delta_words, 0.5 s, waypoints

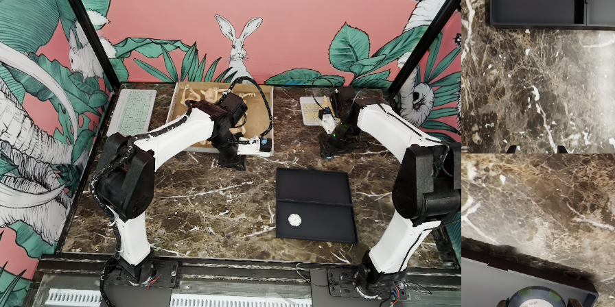R 305 736 470, -3 99 12, 98 0 21, 38. L 29 712 416, 41 91 -5, -8 -2 -100, 27. Camera 831, -1 84 54, 100 1 0

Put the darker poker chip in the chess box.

R left 9 up 5 near 150 tipaway 3 cw 2 tipleft 1 close 5 L right 0 tipaway 0 open 1
